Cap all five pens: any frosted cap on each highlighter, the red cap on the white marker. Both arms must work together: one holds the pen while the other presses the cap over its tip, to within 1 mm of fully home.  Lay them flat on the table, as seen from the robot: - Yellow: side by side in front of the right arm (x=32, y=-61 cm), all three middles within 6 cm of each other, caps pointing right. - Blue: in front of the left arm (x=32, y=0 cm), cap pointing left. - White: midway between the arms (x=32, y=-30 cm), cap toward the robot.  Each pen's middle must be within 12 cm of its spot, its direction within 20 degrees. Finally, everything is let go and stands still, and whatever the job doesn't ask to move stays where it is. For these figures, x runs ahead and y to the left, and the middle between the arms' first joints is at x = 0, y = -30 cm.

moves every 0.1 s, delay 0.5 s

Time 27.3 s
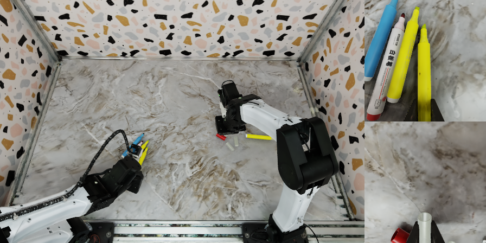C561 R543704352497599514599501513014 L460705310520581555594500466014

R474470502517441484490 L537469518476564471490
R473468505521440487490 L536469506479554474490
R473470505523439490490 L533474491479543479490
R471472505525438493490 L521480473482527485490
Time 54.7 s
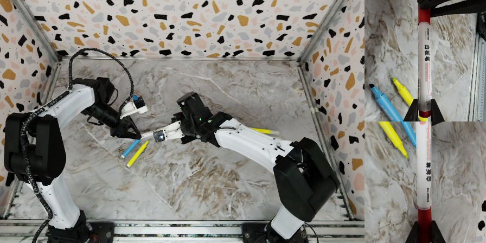C561 R492684342450578538472445578015 L463687333570567477527444422015

R491496496501496502490 L504497501
R491496496501496502490 L504497501
R491496496501496502490 L504497500
R491496496501497502490 L504497501
R491496496501497502490 L504497501
R491496496501496502490 L504497501
R491496496501496503490 L504497501
R500496499501496503490 L503496501500500499518
R508496502501496503490 L502495501500500499518
R513497503501497502490 L496491502502498499516
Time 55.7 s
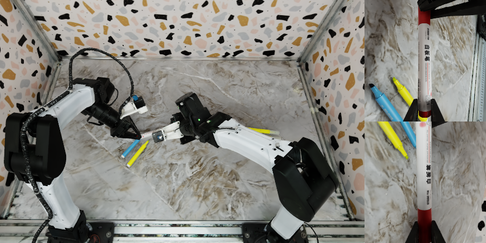C561 R491684342451578538472444578015 L463687333570567476528444422015

R528501510 L482490503502496502500
R542504513499508496490 L472498495509487507500
R554506515497513495490 L466504487516478512500
R552508508492527494490 L465516475525467520500
R545509500488539493490 L468524480533460526500
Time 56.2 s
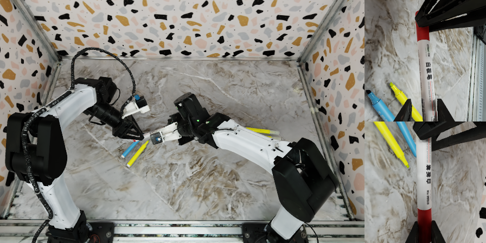C561 R487683339444576534469443576015 L467685333572565476524443421030

R538513495484554492490 L469533484534453532500
R533518488480563493490 L469537494535449535500
R531518486479568495490 L469522517529456527500
R533516491479572497490 L469506533521464517500
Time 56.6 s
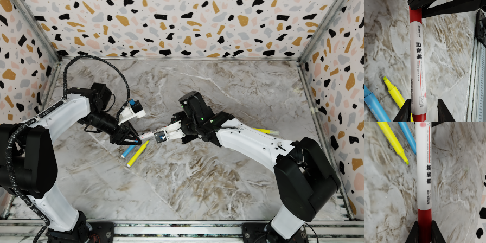C561 R492683341444576534472445578016 L462686325572568492538451421030

R535519494479575499490 L469495543516471509500
R538524491479575500490 L474495533512479507500
R538524488481575502490 L478496525510485506500
R536521487483574504490 L479497520508487506500
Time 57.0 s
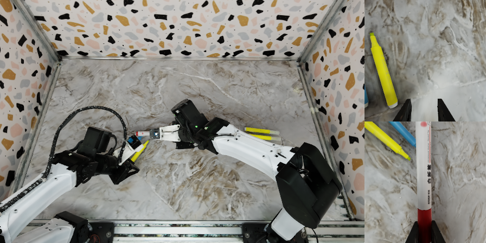C561 R491685335462584540509460591016 L461699306549583527565486426030

R534519488487572506490 L482498516507490506500
R532517490490570507490 L486500510505493505500
R532519495494558504490 L490500506503496504500
R532521500497547501490 L493500503502498503500
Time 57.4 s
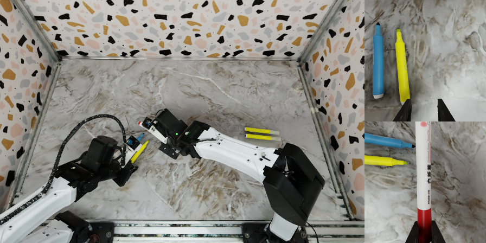C561 R489688332478590538557481580016 L458698312541582540577493436030

R533524507500533497490 L497499501
R535527510501523493490
R535526511502515491490
R534523512503511490490 L501501498
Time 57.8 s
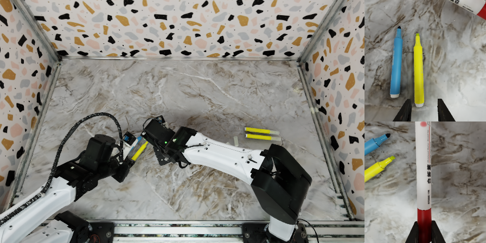C561 R489693325486594531594502535016 L455698316535581548582498443030

R533519512504509490490 L501501498
R533518513504508490490 L501501498
R533516512504507489490 L501501498
R534513512504507489490
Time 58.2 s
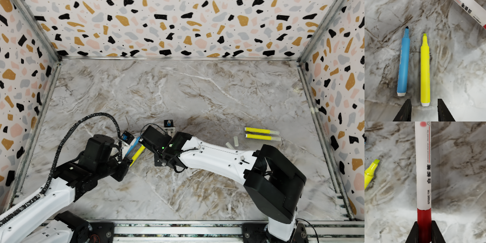C561 R489699323488595529599510508016 L454697317532580550583501445030

R534510512503506488490
R535509511503506488490
R535509511503506488490
R535509511503506488490
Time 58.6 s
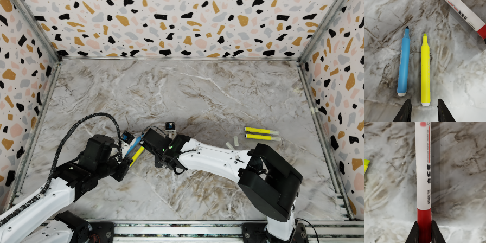C561 R489702323488595529599511506016 L454697317532580550583501445030

R531507509503505489490
R526505508503505491490
R518502507502503494490
R510500504502502497490
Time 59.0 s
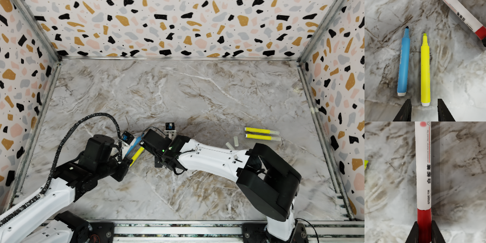C561 R489702323488595530599511505016 L453697317532580550583501444030

R504499501
hold
R498498500
R498498499
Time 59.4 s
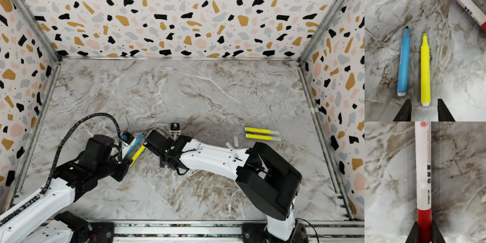C561 R496704325498595532600502502016 L453697317532580550583501444030

R498498500
R499499500
R499499500
R499499500
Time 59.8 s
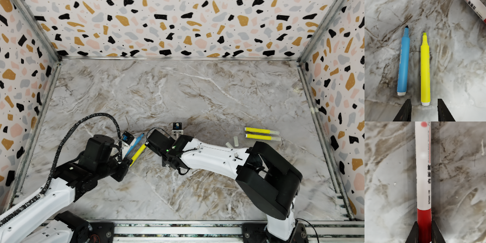C561 R497705325499594533600500501016 L453697316532581550583501444030

R499499500
R499499500
hold
R499498500500500501520
R499498499500500500520
R499492500500500501517
R499486500
R508476503
R517467506
R538469512
R557479515499498500500
R572491515498496498500
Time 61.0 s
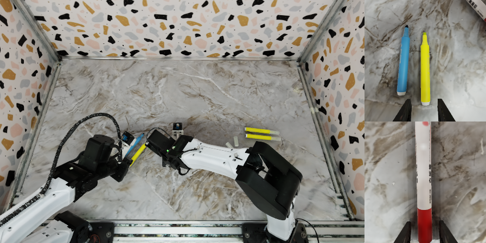C561 R498705325500595532600500501034 L453697316532581550583501444030

R572496517498494499500
R568496519500492500500
R564494521501491502500
R563493523502490502500
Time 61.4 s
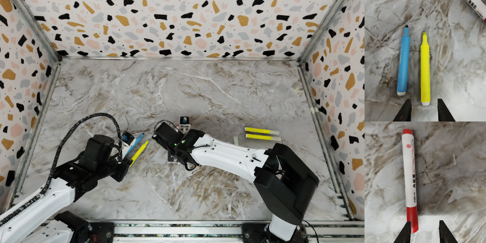C561 R509696328500594534600502497034 L453697316532581550583501444030

R563494523502489502500
R537495517502488502500
R511496510502488502500
R490497506502488503500
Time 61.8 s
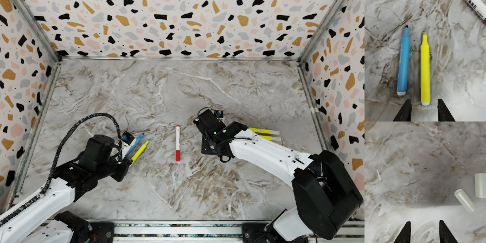C561 R537696333504595531600499493034 L453697316532581550583501444030

R487497504501491503500
R490497503501493503500
R491497503501495502500
R492497504502496502500
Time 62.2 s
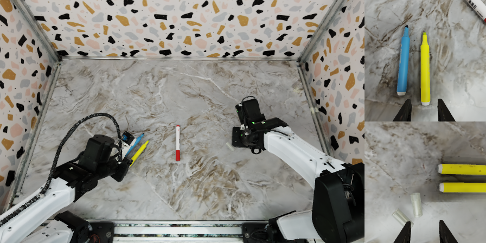C561 R556695338503595531600498494034 L453697316532581550583501444030

R494497504502498502500
R497497504
R499498502
R500498502
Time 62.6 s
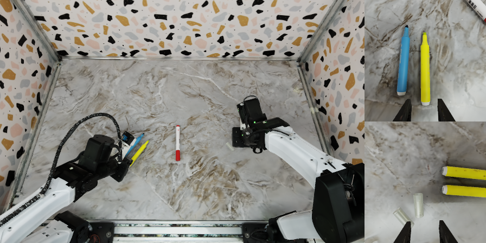C561 R555695338500595531600500500034 L453697316532581550583501444030

R500498501
R500498501
R500498501
hold
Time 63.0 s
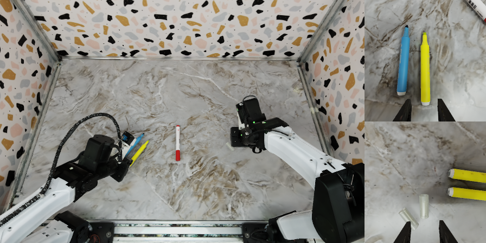C561 R553695339498595532600501502034 L453697316532581550583501444030

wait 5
R500509504500499499494 L503509505
R501516506500498499494 L505516508
R501518506 L505517509
R502523503498498499500 L505515509
R502525499497498499500 L506509511504500498500
R503524496496498499500 L506507510504500498500
R503524494496498498500 L505507508503500498500
R503522494496499499500 L504505507503500498500
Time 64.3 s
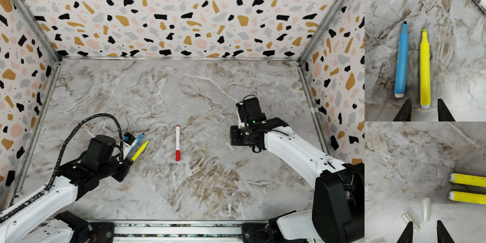C561 R553694341497594535600502503029 L453702316531583547583501444030

R503522493496499499500 L504506506503500498500
R504521493496499499500 L503505505
R504522492496499498500 L503503505
R504524492495499498500 L503500505
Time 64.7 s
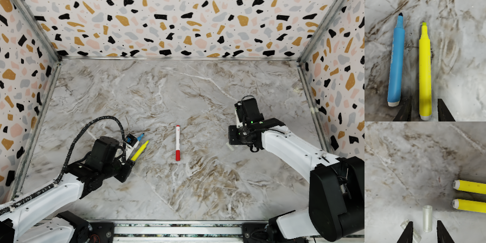C561 R552697342497593536600502504029 L454706317531582547583501444030

R504524492495499498500 L503499505
R504521492495499498500 L503500503
R504518492496499499500 L502500502
R504516492496499499500 L502501502
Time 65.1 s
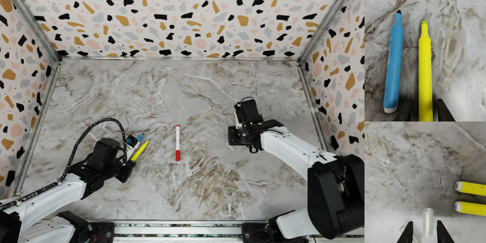C561 R552699342497593537600502504029 L454708318532582548583501444030

R504517492496499498500 L502500502
R504516491495499498500
R504514492496499499500
R503508495
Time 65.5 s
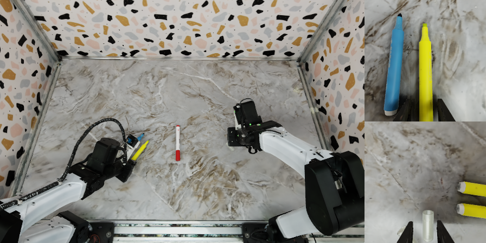C561 R552701343497593536600502504029 L454708318532581549583501444030

R502503498
hold
hold
hold
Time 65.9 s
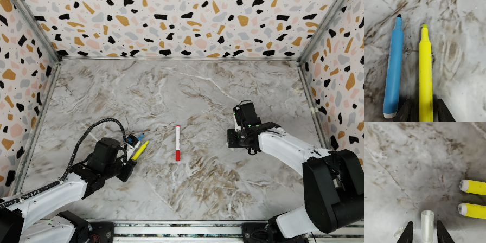C561 R552704341497594533600501505029 L455708319532581550583501444030

hold
R500501500499500500471 L500500500500500500469
R500501500499500500471 L500500500500500500469
R500500500499500500487 L500500500500500500486
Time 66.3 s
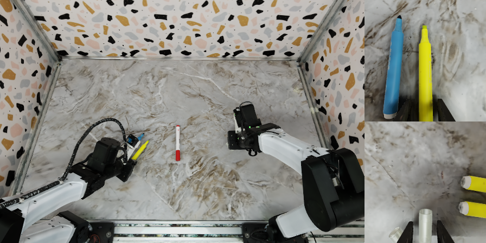C561 R553705341497594533600501505029 L455708319533580550583501444030

R500500500500500499487 L500500500500500501487
R500500500500500499487 L500500500500500501487
R500497500 L500499500
R500494500 L499497500
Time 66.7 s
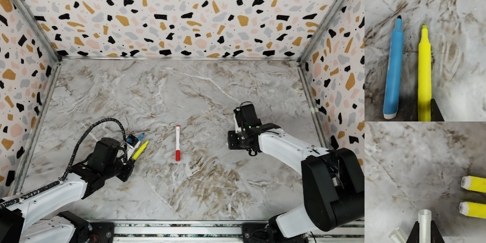C561 R553705341497594533600501505014 L455708319533580550583501444014

R497484500500497498490 L499488501499500500490
R494473501500493497490 L500479502499501499490
R483467505503479493490 L505469508495509494490
R473464508505466489490 L512463513492516488490
R461467508509452485490 L518464519483527482490
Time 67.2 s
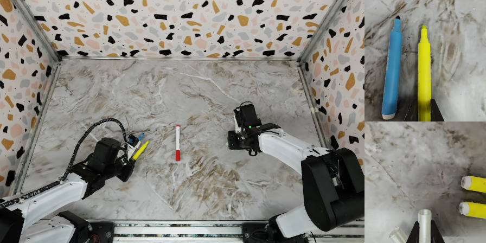C561 R553705341497594533600502505014 L455708319533580549583501444014

R457470509511444483490 L526470516476538477490
R456474509515439483490 L532474511470544476490
R456475511517437483490 L535472503467546475490
R453476513520436486490 L535473492471539478490
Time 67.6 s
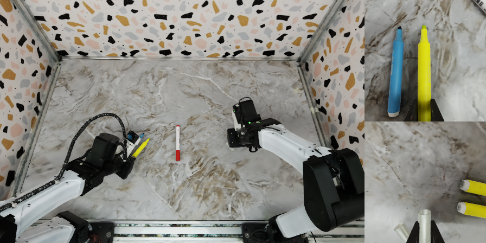C561 R549700342497595531598497519014 L456700323538580547581496441014

R448474516523434490490 L531475484474530482490
R444474517525433495490 L519480472480519488490
R442473516526433498490 L512484471485511492490
R439473513524438502490 L505488473489506494490
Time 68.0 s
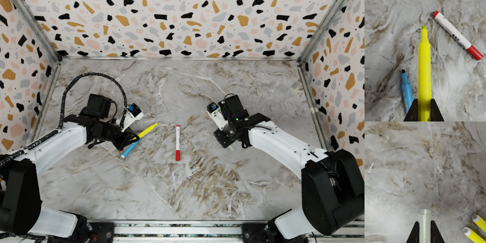C561 R536694343491592537570479568014 L463692339562578511555468423014

R437472509523442505490 L503490481491503495490
R440475502518457506490 L503491485493502495490
R444479495513470506490 L503491488494502495490
R460483494508482505490 L502493490495501496490
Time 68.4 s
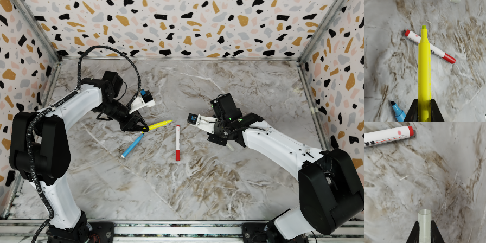C561 R523690345474587542516461591014 L470689340569571484532451419014

R474485497506490505490 L501495494496500498490
R486486501504495505490 L500497497
R490487503503497504490
R491488502503498504490
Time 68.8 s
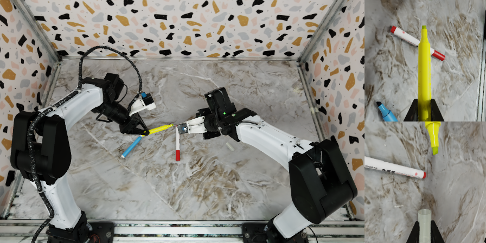C561 R509687346454581537476448582014 L470687337570568480529447420014

R491488502503498504490
R492489502502498504490
R495490502502499503490
R496492502
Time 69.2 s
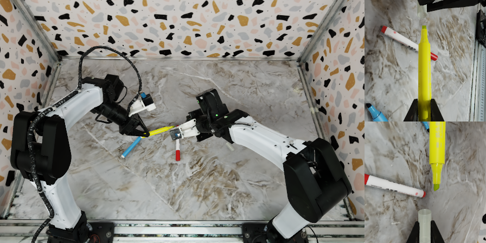C561 R504686344451579536470446579014 L470686335572566477527443422014

R498495501
R500497500
R501497500
R501498500
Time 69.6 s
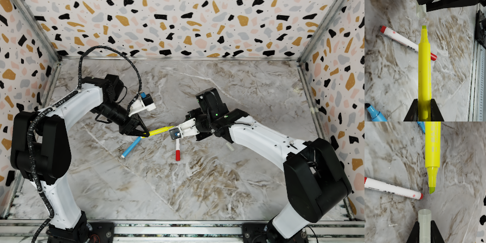C561 R503685345448577536470444577014 L470686335572566477527443422014

R501498500
R500498500
R500498499
R500498499
R501498500
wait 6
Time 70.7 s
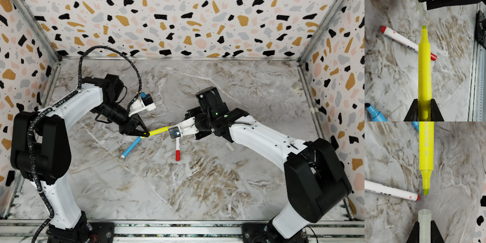C561 R502684345447577537471443577014 L470686335572566477527443423014

R498500498
R496500497
R493500497
R490499496
R490499496
R490499498
R493499501
R491499500
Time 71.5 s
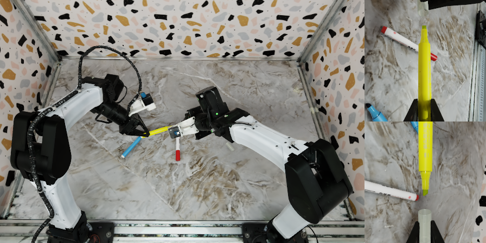C561 R502683345447577536471443577014 L470686335572566477527443422014

R489500498
R488501497
R489501497
R490501498
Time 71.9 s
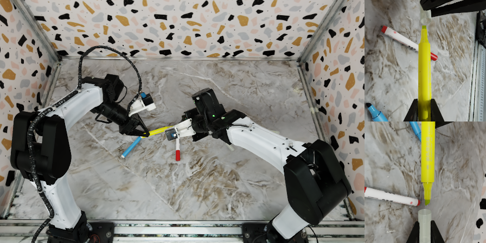C561 R499683344447577537471443577014 L470686335572566477527443422014

R491501498
R491501498
R491501498
R491501498
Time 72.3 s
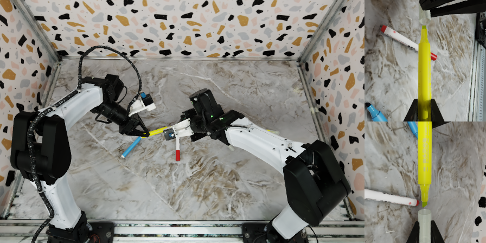C561 R499683344449577538471443577014 L470686335572566477528443423014

R491501498
R494502499
R498503501 L499502500
R499502500
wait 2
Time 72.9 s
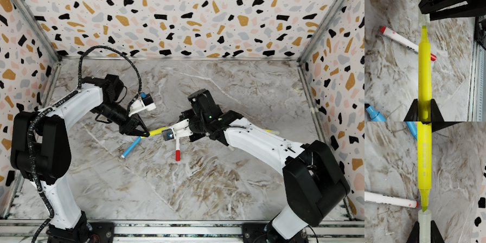C561 R497683343448577538471443576014 L471686335572565477527443423014

hold
R493501497
R486501495
R482500493
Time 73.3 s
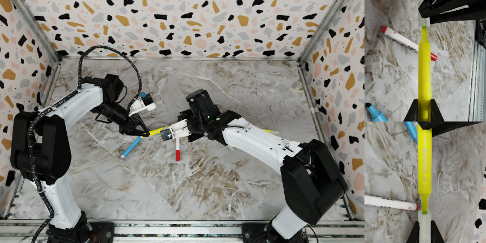C561 R496683343448577538471443577014 L470686336572566477527443422014

R482499493
R485498494
R487497494 L503499499
R487497494 L503499499
R489497494 L503498500
R487497494 L503498500
R484497493 L503498500
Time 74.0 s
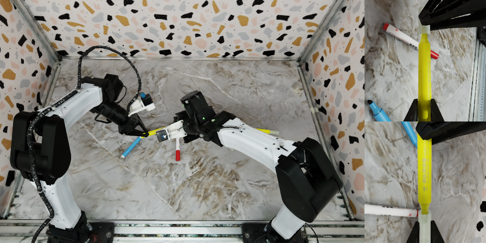C561 R492684342449577537472444578014 L470686336571567477529443423014

R483497493 L503498500
R484496493 L504498499
R485496493501497501490 L504497499
R486496493501497501490 L504497499
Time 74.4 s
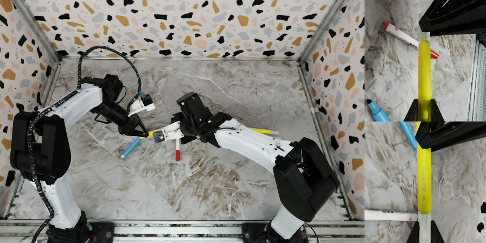C561 R491684342449578538472444578014 L469687335571567477529443423014

R485496493502497502490 L504497499
R485496493502497502490 L504497499
R485496493502497502490 L504497499
R488496494501497502490 L504498500
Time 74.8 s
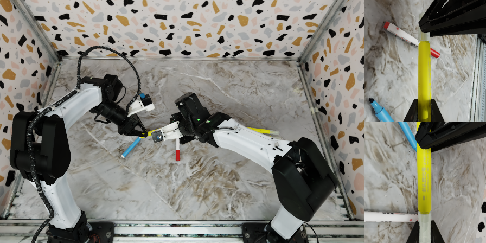C561 R490684342450578538472445579014 L469687336570568477529444422014

R488496495501496502490 L504497500
R488496495501496502490 L504497499
R488496495501496502490 L504497499
R488496495501496502490 L504497499
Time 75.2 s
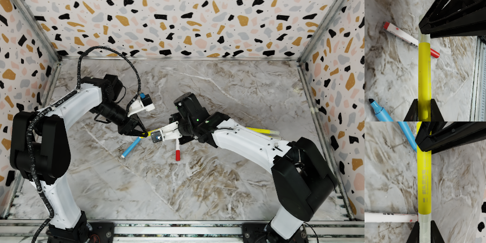C561 R490684341451578538472445579014 L469687335570567477528444422014

R488496494501496502490 L504497499
R488496494501496503490 L504497499
R488496495501496503490 L504497499
R488496495501496503490 L504497499
